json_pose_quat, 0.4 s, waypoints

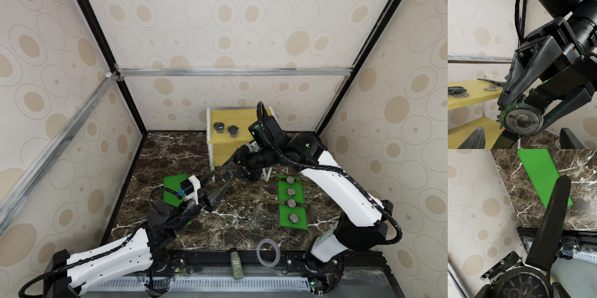R 209 29 371, 12 72 -69, -34 -62 -70, 46. L 178 67 363, 61 -71 34, -77 -64 6, 61. Camera -119 53 876, 64 0 -77, 0 -100 1
{"right": {"position": [0.209, 0.029, 0.371], "rotation": [0.394, -0.901, 0.182, 0.016], "gripper": 0.046}, "left": {"position": [0.178, 0.067, 0.363], "rotation": [0.363, 0.531, -0.224, 0.732], "gripper": 0.061}}

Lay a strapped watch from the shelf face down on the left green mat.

{"right": {"position": [0.211, 0.029, 0.371], "rotation": [0.393, -0.901, 0.184, 0.013], "gripper": 0.041}, "left": {"position": [0.203, 0.042, 0.370], "rotation": [0.363, 0.532, -0.224, 0.731], "gripper": 0.062}}
